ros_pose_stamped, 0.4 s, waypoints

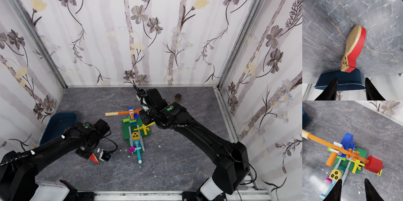R 331 -35 245, 52 39 -76, 58 -81 -1, 34. L 210 262 100, 15 38 -91, -93 37 0, 42. Camera -128 -65 903, 64 0 -77, 0 -100 0
right_pose: {position: {x: 0.3310, y: -0.0352, z: 0.2446}, orientation: {x: -0.894, y: -0.284, z: -0.328, w: 0.111}}
right_gripper: {position: 0.0338}
left_pose: {position: {x: 0.2097, y: 0.2624, z: 0.1001}, orientation: {x: -0.549, y: 0.810, z: 0.117, w: 0.170}}
left_gripper: {position: 0.0421}

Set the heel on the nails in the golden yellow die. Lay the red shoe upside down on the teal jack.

right_pose: {position: {x: 0.4101, y: -0.0842, z: 0.2632}, orientation: {x: -0.937, y: -0.070, z: -0.341, w: 0.035}}
right_gripper: {position: 0.0497}
left_pose: {position: {x: 0.2099, y: 0.2626, z: 0.1001}, orientation: {x: -0.549, y: 0.810, z: 0.118, w: 0.171}}
left_gripper: {position: 0.0428}
